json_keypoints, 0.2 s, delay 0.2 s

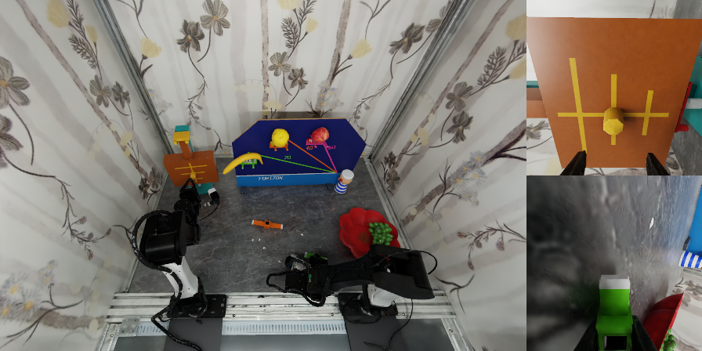R 157 -144 27, 72 -25 -65, 62 -18 76, 25. L 436 379 156, 99 14 -2, -2 -1 -100, 52. Camera -119 86 912, 63 -2 -78, -1 -100 1
{"right": {"points": [70.3, -113.6, 104.8, 142.7, -139.4, 9.9, 170.8, -147.6, 44.3]}, "left": {"points": [317.1, 361.4, 158.9, 434.9, 378.6, 120.2, 436.6, 379.0, 191.7]}}

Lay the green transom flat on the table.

{"right": {"points": [71.8, -112.2, 101.7, 155.5, -139.9, 19.7, 167.2, -143.8, 35.5]}, "left": {"points": [317.0, 361.3, 159.0, 434.9, 378.5, 120.0, 436.5, 378.9, 192.3]}}
